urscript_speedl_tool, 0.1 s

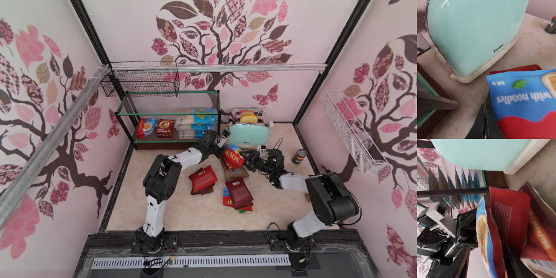R 172 749 499, -74 27 61, 21 96 -17, 47. L 85 775 578, 63 58 51, 63 0 -78, 0. Camera 883, -1 77 64, 100 1 0

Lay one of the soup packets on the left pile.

speedl(in_tool([0.000, 0.000, 0.000, 0.00, 0.00, 0.00]), a=5) # right
rq_move(124) # right
speedl(in_tool([-0.006, -0.001, 0.001, 0.00, 0.00, 0.00]), a=5) # left
rq_move(255) # left
